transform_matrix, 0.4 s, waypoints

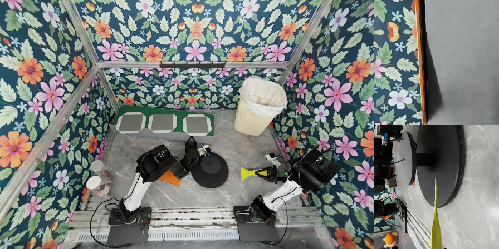R 169 -340 111, 27 87 -42, -1 -43 -90, 7. L 390 -4 93, 99 -9 -14, -14 3 -99, 44. Camera -146 42 898, 64 -2 -77, -2 -100 1
right matrix: 0.963 -0.006 0.268 0.169 -0.244 -0.432 0.868 -0.340 0.111 -0.902 -0.418 0.111; gripper: 0.007
left matrix: -0.091 -0.136 0.987 0.390 -0.996 0.027 -0.088 -0.004 -0.015 -0.990 -0.138 0.093; gripper: 0.044

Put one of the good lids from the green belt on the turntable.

right matrix: 0.969 -0.038 0.246 0.165 -0.241 -0.382 0.892 -0.334 0.060 -0.923 -0.379 0.121; gripper: 0.000
left matrix: -0.090 -0.088 0.992 0.420 -0.996 0.007 -0.090 -0.011 0.001 -0.996 -0.088 0.097; gripper: 0.045
